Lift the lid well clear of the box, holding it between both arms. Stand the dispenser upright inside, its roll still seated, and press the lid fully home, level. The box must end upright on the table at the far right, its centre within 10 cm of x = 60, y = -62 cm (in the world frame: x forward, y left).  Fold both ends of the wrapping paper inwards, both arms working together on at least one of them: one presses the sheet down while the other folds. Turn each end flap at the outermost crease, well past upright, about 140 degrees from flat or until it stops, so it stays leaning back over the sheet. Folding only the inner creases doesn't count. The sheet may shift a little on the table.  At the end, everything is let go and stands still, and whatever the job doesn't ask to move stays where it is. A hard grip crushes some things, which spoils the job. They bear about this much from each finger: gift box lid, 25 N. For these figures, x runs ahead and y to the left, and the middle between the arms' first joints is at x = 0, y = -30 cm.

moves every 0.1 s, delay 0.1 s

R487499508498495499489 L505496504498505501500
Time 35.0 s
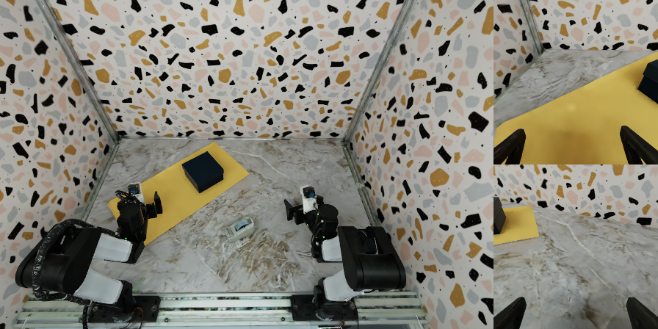C550 R551695375471525592595495531094 L406695373476527593597507523094

R474499516497491498489 L510492509496510501500
R465498522496487498494 L514487513495514502500
R461498524495486498490 L516483516495516502500
R462500522493486497490 L517488515493517503500
R464502519493487497494 L517495511491517503500
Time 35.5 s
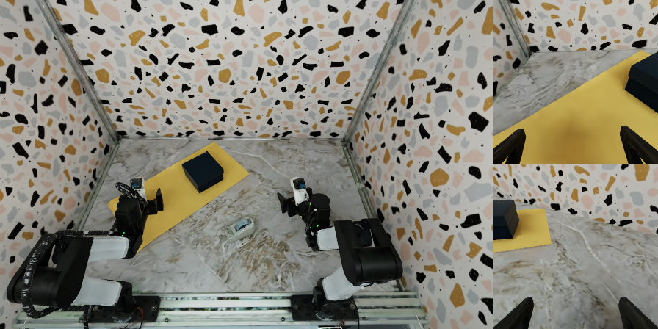C550 R539692383460527587590493544075 L410691377488531594599509509094

R464502519493487497489 L518496510490518503500
R463504518492486497489 L519494510490518503500
R465504517493487497494 L518492510492517503500
R463502518493486497489 L518495511491517502500
R462502518493486497489 L517500510489518502500
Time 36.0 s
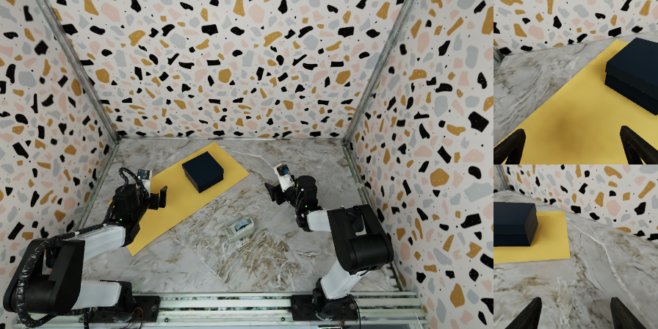C550 R525689392447532579582493557060 L416690381506542591599511488094

R464502517493486497494 L516502510489517502500
R463502517493485498489 L517502509489517502495
R462503517493485497489 L518501508489518502495
R464504516493486497494 L517498508491517502500
R462502515493485497489 L516495509492517502500
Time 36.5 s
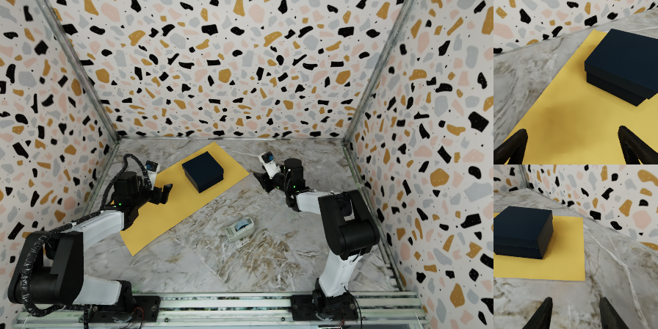C550 R511687402436536568571493570044 L422689386522552582594510468089

R462502515493485497489 L517495508491518502500
R464503514493485497494 L516495507491517501500
R463503514492485497489 L516494507491518501500
R463504513492485497489 L517495506491518501500
R465503512492486497494 L516496505491517501500
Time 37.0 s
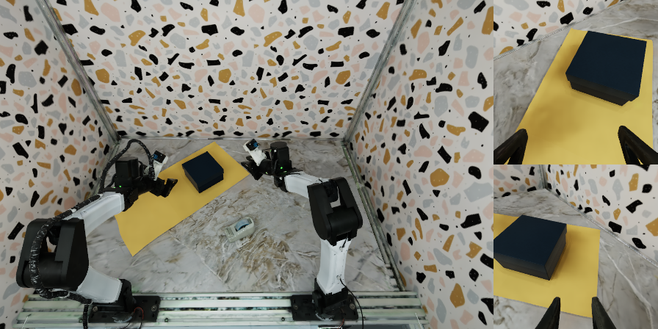C550 R497684411427539556559494581024 L428686391536560571586508449089

R464504512492485497489 L517495505491517501500
R464504512492484497489 L518495504491518501500
R466505512492485497494 L518494503491518501500
R467506509491485496493 L518495502491518501500
R469508506491486496493 L517496501491517501500
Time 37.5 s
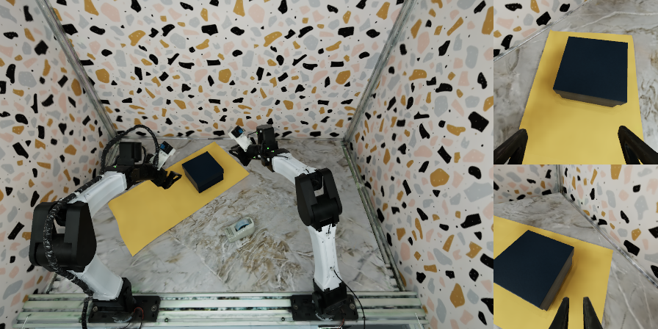C550 R485680420421541545547495588011 L432684395545566560576506436089

R471508504491487496500 L515497500492515501500
R477511500490489496500 L514498498492514500500
R485520496490491497496 L513505495493511500495
R491526493491493497500 L511509495495509499495
R495529492492495498500 L509513494496507499500
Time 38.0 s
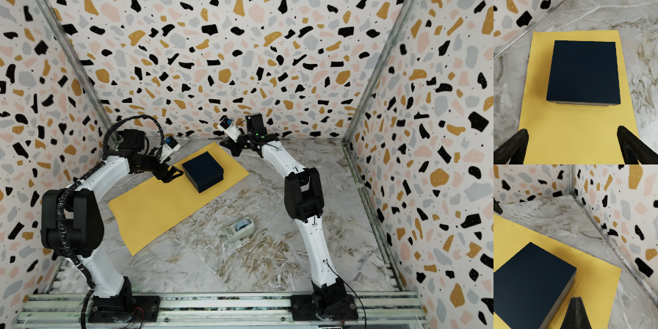C550 R476680426417545534536497593000 L435683398551572547566502425085

R494525494494496499500 L508511497497506498500
R494518496496496500500 L508510498498505498500
R493515496497496500500 L508510498498504498500
R493514497497496500500 L507509499498504498500
R492513497497496500500 L507510499499504498500
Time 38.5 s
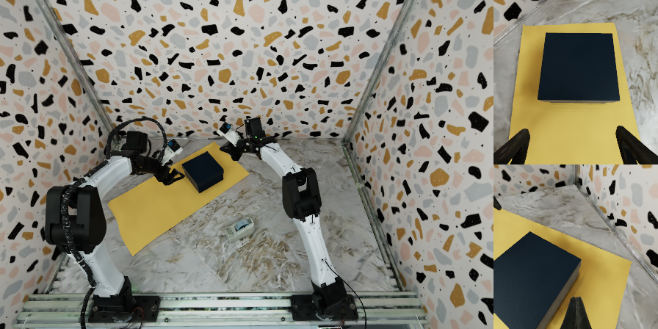C550 R475686426418547531535499594000 L435687397552573544564501423085

R493511496498496500500 L507508499499504498500
R495509495497496500500 L507505499499503498500
R495507495497497500500 L506503498499503498500
R496507495497497500500 L506503498499503498500
R496507495497497500500 L506503498499503498500
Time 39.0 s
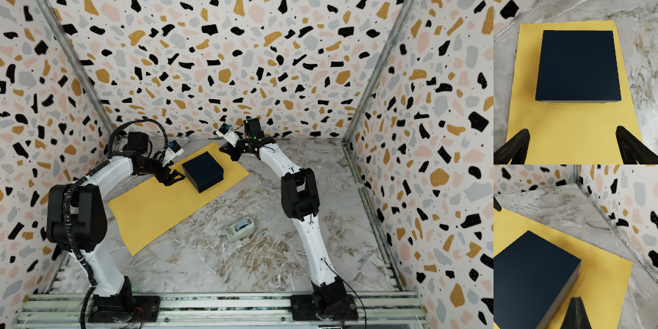C550 R474687426417547530534499594000 L436688398552573544564500423085

R496508495497497500500 L506503498499503498500
R496508495497497501500 L506503498499503498500
R496507495497497501500 L506503498499503498500
R496508495497497501500 L506503498499503498500
R496508495497498500500 L506503498499503498500
R496508495497498500500 L505503498499502498500
R496508495497498500500 L504501499
R496508496497498500500 L502500499
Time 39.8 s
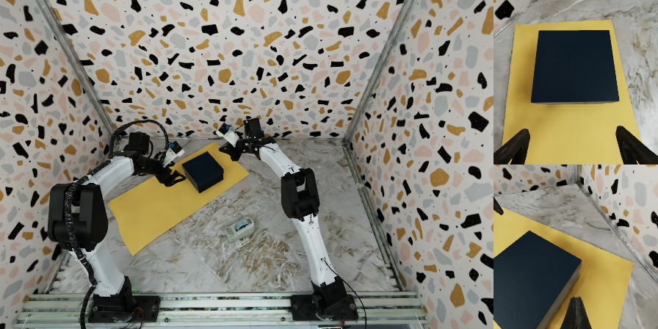C550 R474686426417547530533499594000 L437689397554573542562499421085

R497508496497498500500
R497508496497498500500
R497507496497498500500
R498507496497498500500
R497507496497498500500
R498507496497498500500
R498506496497498500500
R497506496497498500500
R497506496497498501500
R497506497498498501500
R498506497498498501500
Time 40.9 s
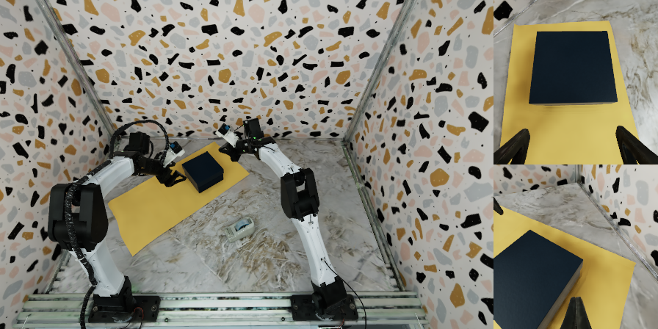C550 R474687426417548529533499594000 L437689397555573542562499421085

R498506497
R498517498 L502510501
R498528498 L503521502
R498528498498498500500 L503520502
R498531498497498500500 L503521504
R498528499 L502517506
R498526498 L502516507
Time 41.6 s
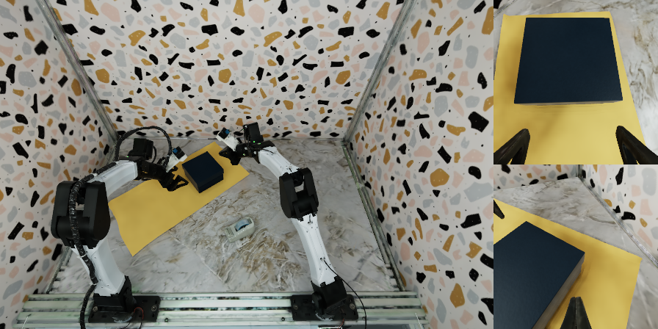C550 R474694426417548529533500594000 L438697397555573540561498421085

R498521498 L501512506
R497519497 L502510506
R496517496 L503507507
R495517495 L504507506
R495515495 L503508505
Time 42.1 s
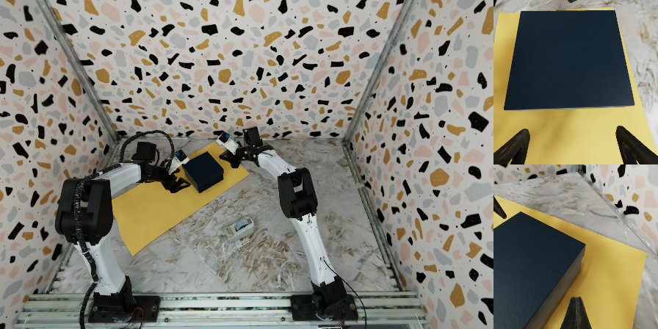C550 R474699425417548529533500595000 L440701398556572541560499420085

R493513494 L503506505
R492512492 L503504507
R492512491 L504504508
R493510493 L503502508
R496505496 L500499508
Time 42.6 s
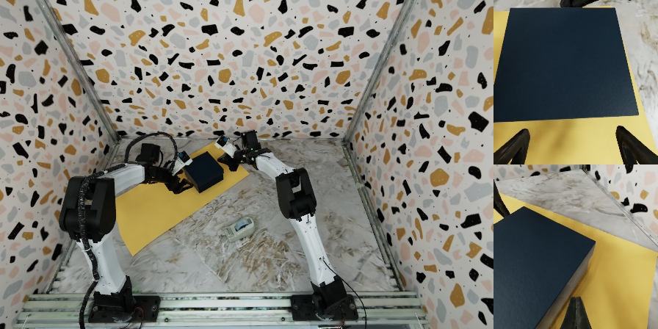C550 R471701423417548527531500595000 L443704398557572539560497420085

R498503499 L498496509502498501500
R500503499 L496495509502497502500
R500504499 L496495508502497502500
R500504499 L496495508502497502500
R500504499 L496495508502498502500
R500504499 L496495508502498502500
R500504499 L497495508502498502500
R500504499 L496495508502498502500
R500504499 L496495508502498502500
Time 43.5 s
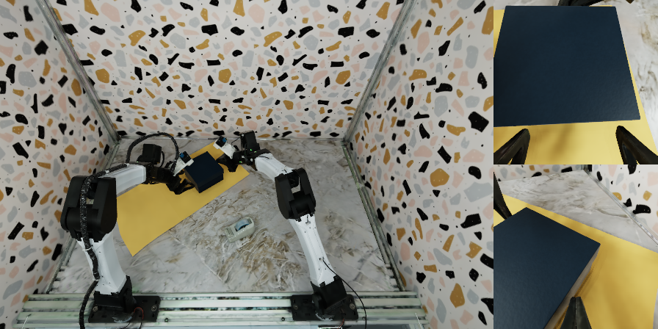C550 R471701423416548527531500595000 L443704399557572540560497420085

R500504499 L496495507502498502500
R500504499 L496495508502498502500
R500504499 L497495508502498502500
R500503499 L496495507502498502500
R500503499 L496495508502498502500
R500502499 L496495508502498502500
R500502500 L497495508502498502500
R500502500 L496495507502498502500
L496495508502498502500
L497495508502498502500
L497495508502498502500
L496495508502498502500
L496495508502498502500
L496495507502498502500
L497495508502498502500
L496495507502498502500
R500501500 L496494508502498502500
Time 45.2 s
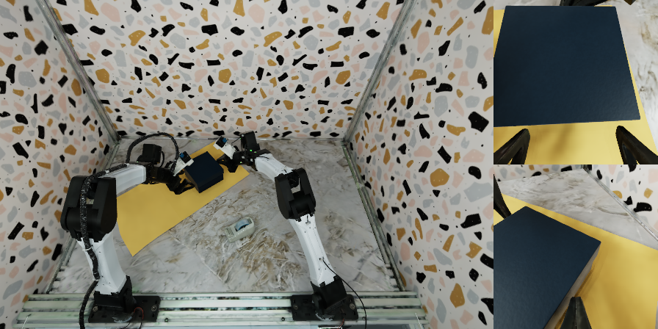C550 R471702423416548527531501595000 L443704399557572540560497420085

L496494508502498502500
L496494508502498502500
L496494507502498502500
L496494508502498502500
L496495507
L497495506
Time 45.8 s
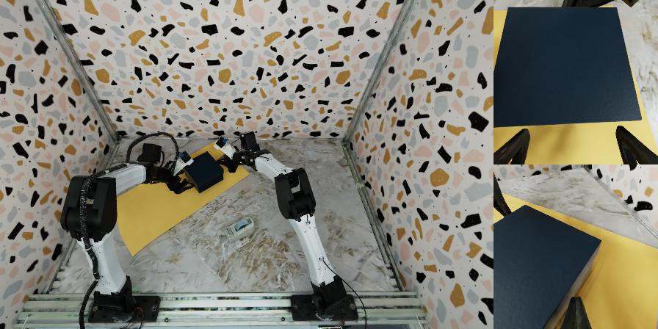C550 R471702423416548527531502595000 L443704399556572540560498420085

L497496505
L497496505
L497496505
L497496505
L497496505
L497496505
L498497503
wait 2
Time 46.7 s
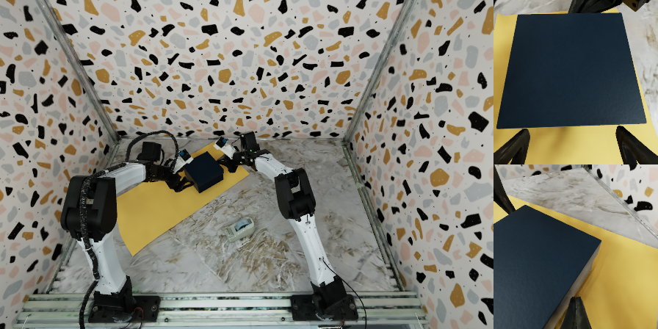C550 R471702423416548527531502595000 L442702401555572542561500421085

hold
R494499494500498501500 L503498501501500499500
R488498489499496502500 L506495504502501498500
R483498483498493503500 L509492506504502497500
R479498478497492503500 L512489508506503497500
R477498475497490504500 L515488509507504496500
R473498470496489504500 L517486510508505495500
R474495471496489504500 L516484508507505495500
R475491471496489504500 L516481506506504496500
R476487472496490504500 L515476505506504496500
R478482473496491503500 L514471503505504496500
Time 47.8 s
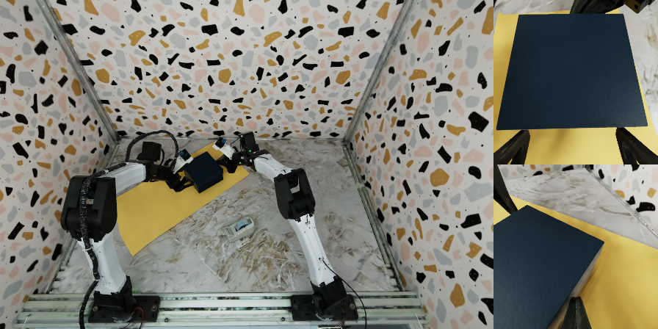C550 R470702422416548526531502595000 L442702401554573542561499421085

R479474473496491503500 L513466502504504496500
R481467474495491503500 L513461501504504496500
R481457475496492503500 L513453500505503496500
R482447476497492503500 L512446500505503496500
R487440476499491504500 L515440500506503496500
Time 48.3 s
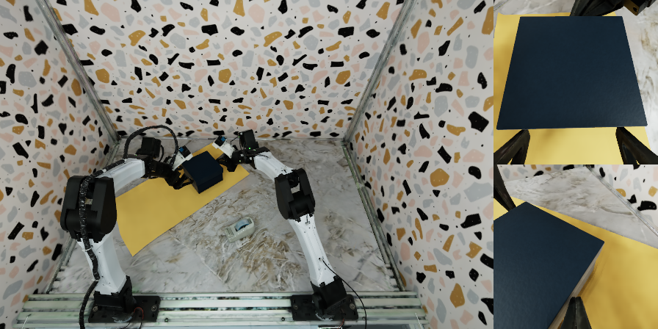C550 R470699422417550524531505595000 L442696400554574539562496421085

R491432477500491505500 L517438499506503497500
R497430475501491505500 L523442497506502497500
R502427474502491506500 L527445496506502497500
R504426473502490507500 L529450495506503497500
R503425473503490508500 L529453496506503497500
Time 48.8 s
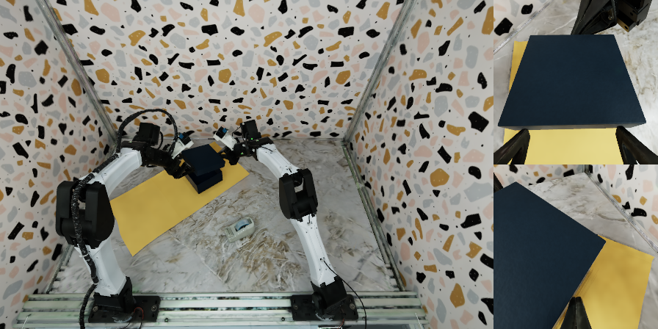C550 R473689421418552524531506595000 L446680401555573541562498421085

R494431471504488509500 L527459498507504496500
R486438467504487510500 L526463499508505496500
R481447468503487510500 L521471499508505496500
R478452468503487509500 L518476499507504496500
R477454468503486509500 L516479499507504496500
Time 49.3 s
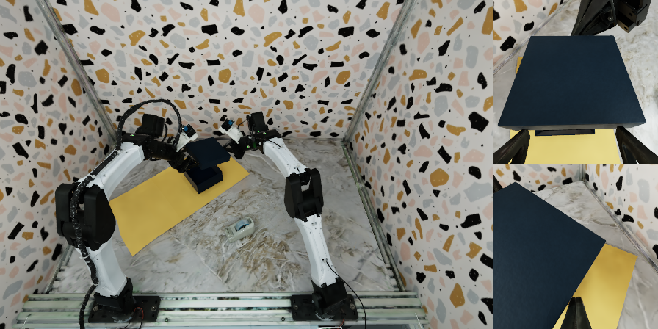C550 R478680421418552525532506594000 L451672401555572543561500421085

R477454469503486509500 L516480500507505496500
R477453469504487510500 L516479501508505496500
R476456469503487510500 L516479501508505496500
R476459469503487510500 L516479501508505496500
R476458469503487510500 L516479501508505496500
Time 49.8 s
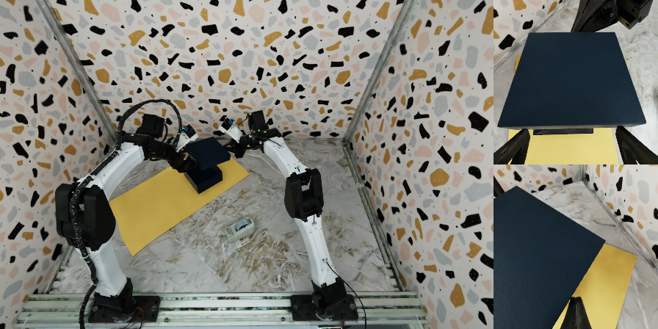C550 R478679421418552525532505595000 L451672400555572542561499421085

R476459469503487510500 L516479501508505496500
R489461469505488510500 L529487502508505496500
R502464468507489511500 L541495504509506495500
R512464468510490511500 L550503505509506495500
R515460469511490512500 L551508504508506496500
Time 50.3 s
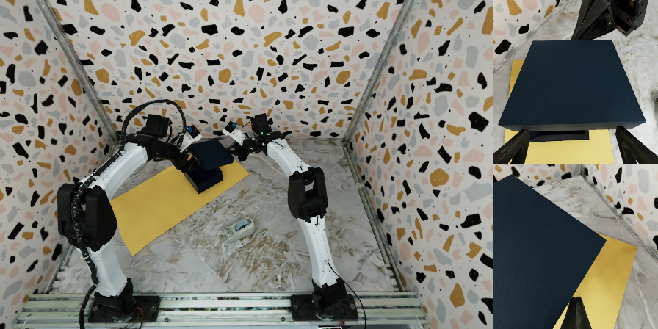C550 R484683419419553525534507594000 L456672400557571542559500420085

R513458469511490512500 L547511502506505496500
R512461468509490511500 L546514501504505497500
R499460470509489511500 L533516502502503498500
R500463470508489510500 L533519502501503498500
R503465468507489510500 L536519500501504498500
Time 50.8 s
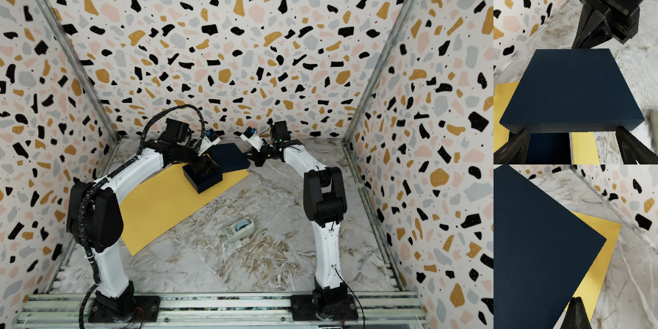C550 R500685417421552532540505591000 L472673399561568542554503416085

R510468465506490510500 L542520498501505498500
R515468465506490510500 L547519499502505498500
R515469467507490510500 L548516500503505497500
R513471468507490509500 L547510502504504497500
R513475469506491509500 L549507503506505496500
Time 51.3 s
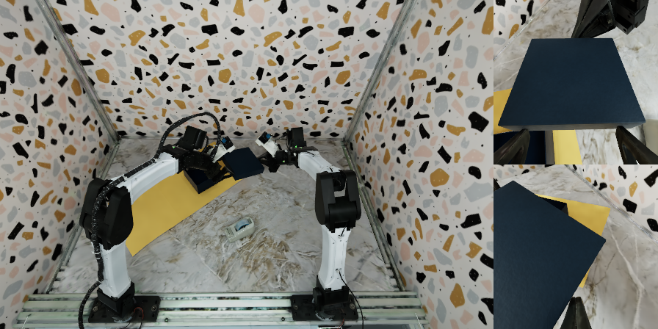C550 R515687412423553536545505589000 L485680396562569537550501413085

R514478470506491509500 L550505503507505495500
R509479471506491509500 L546504503507505494500
R506487473506491509500 L543512503506504495500
R504494475505491509500 L540519502505504495500
R498494478505490509500 L535517503505504495500
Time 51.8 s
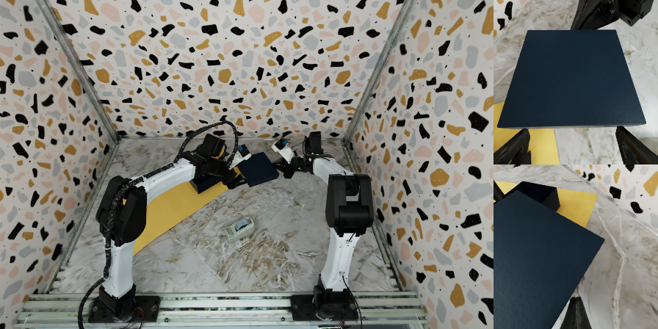C550 R531691408426552542551503586000 L499687393564569534545502411085

R493502479504490509500 L531519504506503494500
R489510481503489509500 L527520504507502494500
R487518480501489509500 L525520504507502494500
R486528479499489509500 L524528502506502494500
R486535478497490509500 L523534501505503495500
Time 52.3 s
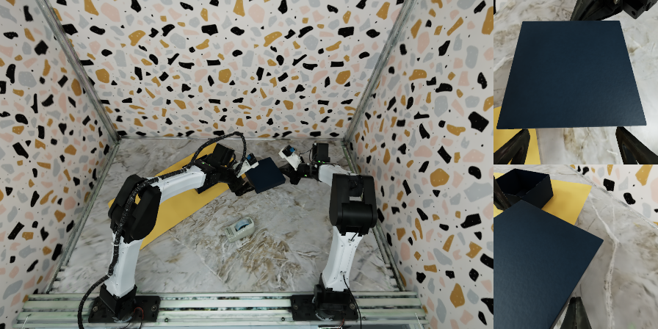C550 R537699408426551544552500586000 L505698392564569533544502410085

R483524478497490509500 L520524501505503495500
R481517479497490509500 L518519502505503495500
R480512480498490510500 L516514502506502494500
R480512480498490509500 L514514502506502495500
R480515478496491509500 L512517500504502496500
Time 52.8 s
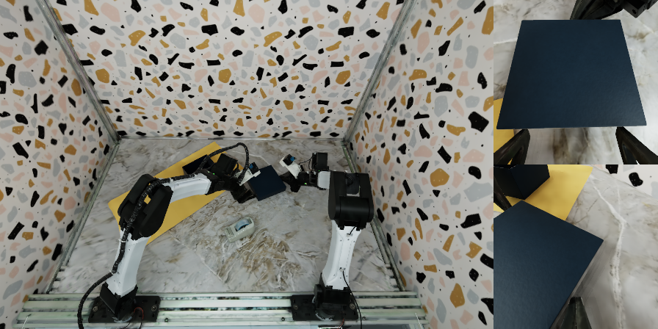C550 R538710407426551544552501586000 L507709392564570532544501410085

R484509481497492508500 L508516498502502498500
R488502485498494506500 L504513497501501499500
R492497488499495505500 L502507498
R496497491499496504500 L499506497501501500500
R503495496499496504500 L492500494501502499500
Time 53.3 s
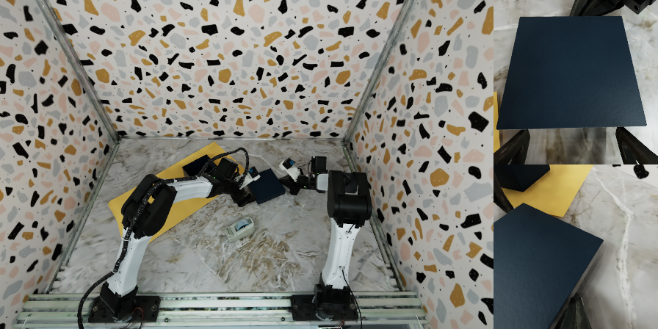C550 R538713406425551543551502586000 L506713391563571531544500410085

R509494501499497504500 L485495492502502498500
R507481501500497503514 L485487492501502498500
R508469498500498502505 L488475497502501498500
R504460493500497501500 L493465502503501498500
R501449493502497501500 L491467502
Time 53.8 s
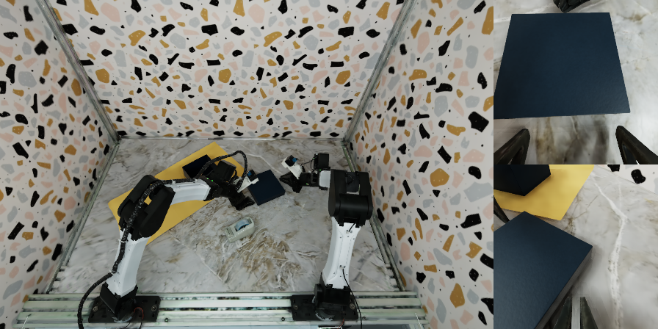C550 R540711408424550541549503587004 L505712387565570529542499409085

R492452482503492496510 L488468502
R483462470503488492511 L485467503
R482477467501489491507 L485471503
R479488461499487489512 L480473506501498501494
R480495457497486488512 L476476507500497502494
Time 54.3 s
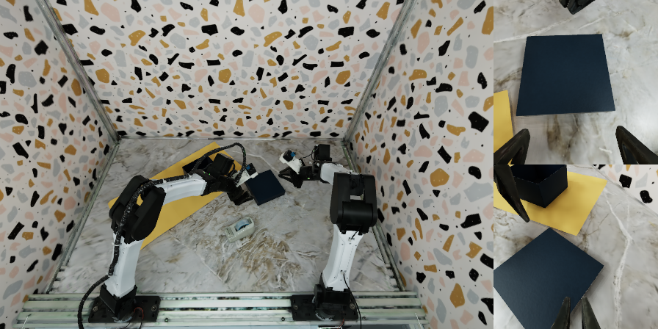C550 R535698402423554534539496592016 L504703388565570530542500409083

R483498456497487488507 L475480507500497502500
R482496453497486487512 L471480509500496502494
R481494451498485486511 L469479510500495502494
R485493457499487488506 L472481509500496502500
R484492456499486487512 L471480510501496502493
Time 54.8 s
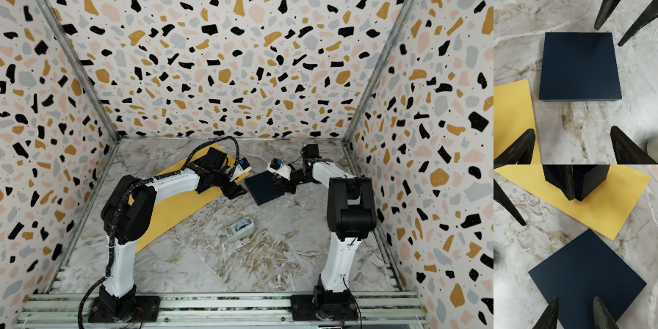C550 R527697390426564521522493597032 L497699390562572531546499411074

R485494454499486486512 L469480510501496502493
R488495458498488487507 L472481508500496502500
R486493455499486487512 L470480509500496502494
R486493454499486486512 L469479510500496503494
R489494459499488488506 L472481507501497503500
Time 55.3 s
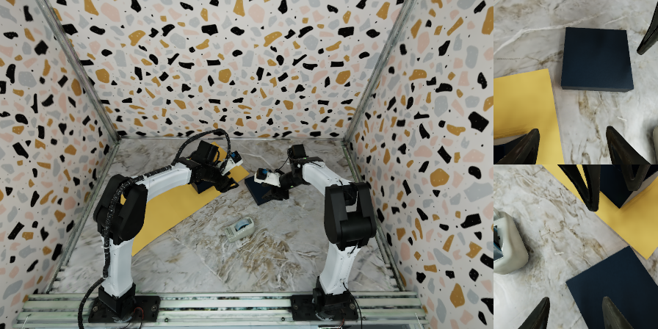C550 R518695378433574509503490599052 L489695393559573533550499414064

R486493457498487487512 L469482508500496503494
R486493456498486485511 L466484508499495504494
R491493463498488487507 L471486507499496503500
R490490463499487487512 L469487508499495504493
R490489463500487486512 L467488507499495504493
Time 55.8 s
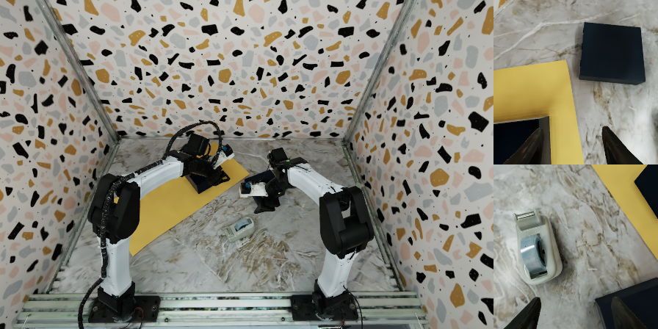C550 R508695364445583496480492598071 L479692397555576535555498416055

R493489466500489487506 L470488506499495504500
R490490463499488487512 L470490506500495504495
R493490465499489487512 L472491505500495504495
R495490468499490487507 L474493505500496504500
R500492474499493490500 L477491505500497504500
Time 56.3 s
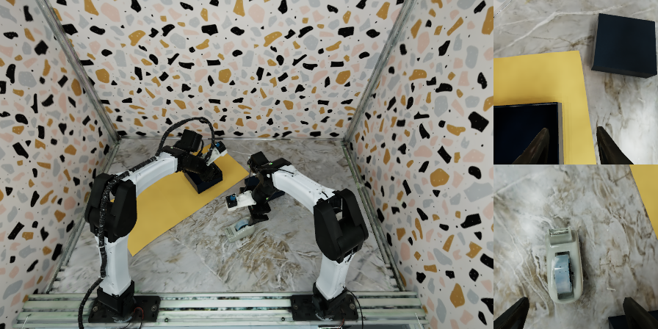C550 R500694353458590488463495593088 L472691399552578535559497419047

R503499481498496491505 L481496504501497503500
R505505487498498493505 L485502502501498503500
R504507490498498494500 L487507500500498503500
R502509491498498494500 L487510500500498503500
R501510492497499495500 L487512500500498503500
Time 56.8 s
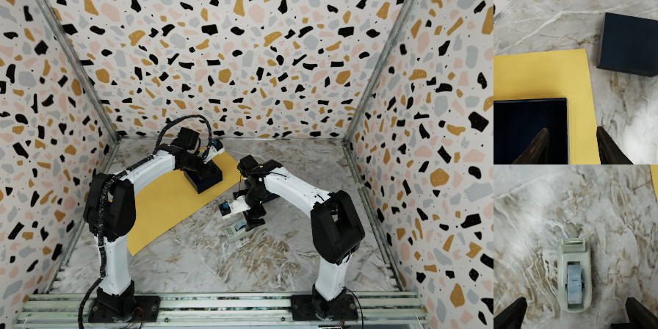C550 R498695349464592486457497590092 L471690401551578536560498420047

R501509493498499495500 L487513500499498503500
R501507495499499496500 L487513500499498503500
R501507495499499496500 L487514500499498503500
R502505496499500497500 L487514500499498503500
R503503496499500497500 L487513500499498503500
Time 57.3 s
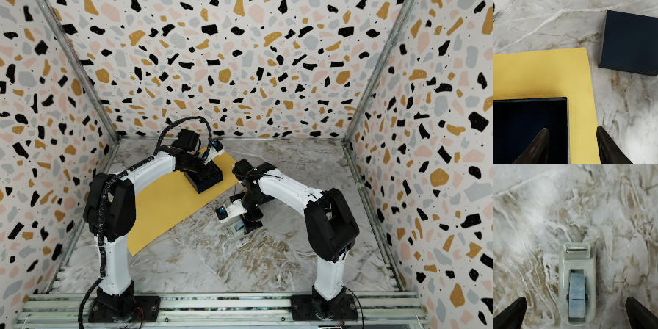C550 R497698348467593485455499589092 L471692401551578536560498420047

R504501496499501497500 L487511500499498503500
R505500496499501497500 L487511500499498503500
R505500496498501497500 L487512499499498503500
R505500496 L487512499499498503500
R505500496 L487511499498498503500
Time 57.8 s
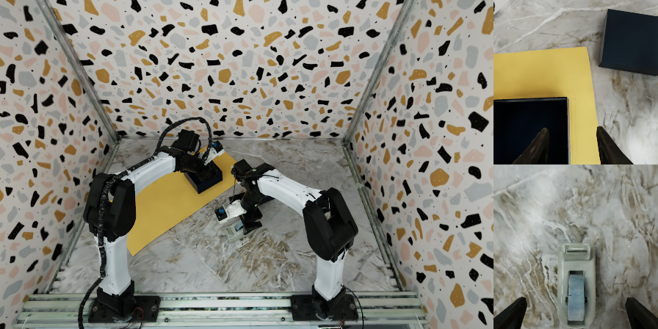C550 R497699348468593485455499589092 L470692401550578537560499420047

R505499495 L488509500499498503500
R505499495 L488508500499498503500
R505499495 L487509500499498503500
R505499495 L488508500499498502500
R505499495 L488508500499499502500
R505499495 L488508500499499502500
R505499496 L488509500499499502500
R503499497 L488509500499498502500
R502498498 L489509499498498502500
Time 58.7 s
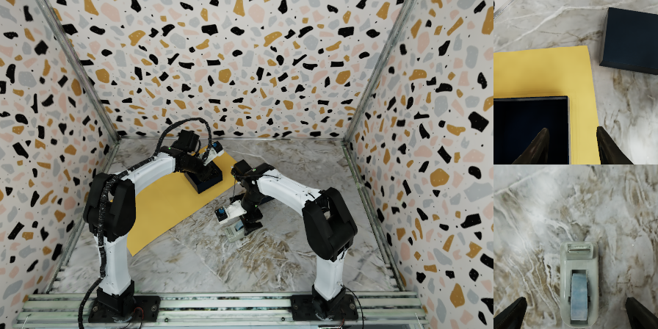C550 R497699348469594484456501590092 L470693401550578537560499420047

R501498499 L489509499498499502500
R501498499 L488509499498499502500
L488509499498498502500
L488509499498498502500
L489509499498499502500
L489509499498499502500
L489509499498499502500
L489509499498499502500
L489509499498499502500
L490509498498499502500
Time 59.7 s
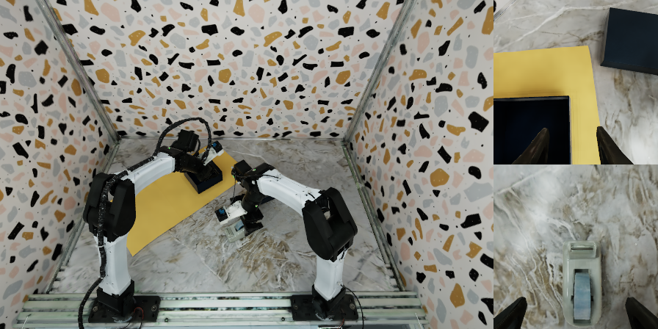C550 R498699347470594483456502590092 L469692401550578537560500420047

L493509497498499502500
L497507496
L498504497
L499503498
L499503498
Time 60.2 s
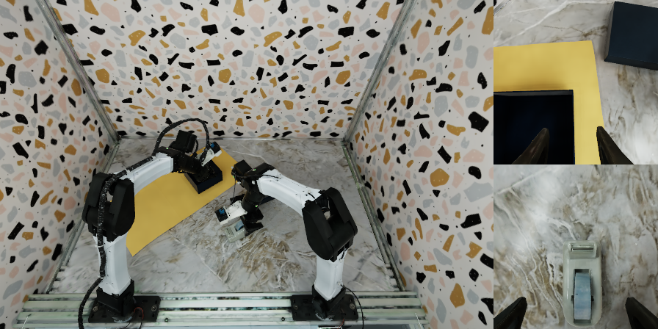C550 R498699347470594483456502590092 L468694401549579537561499421047

L499503498
R495509502501501501500 L496513497
R492517503 L494522495
R491518503501502501500 L494521496
R495525502 L496517501
R498529501 L499512506503499500500
R500531500 L500514506
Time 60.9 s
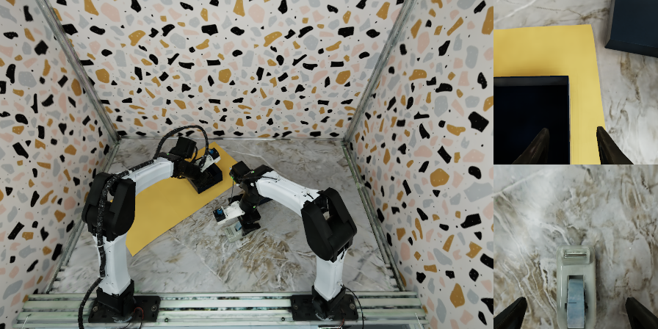C550 R496701348468594486457499590092 L466700399548580536561498421047

R500527500 L500513504
R500525500 L499514503
R499523501 L499514503
R500524499 L499515502
R501525499 L499516502
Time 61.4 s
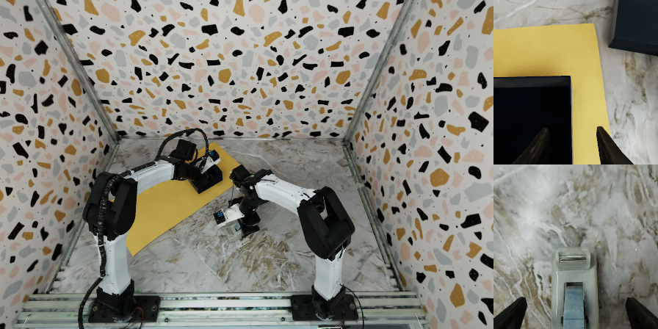C550 R495705349468594486458498591092 L466704399548579537561499421047

R502525498 L499516502
R501524498 L499515502
R501521498 L499512502
R501518498 L499509502
R502517498 L499507502
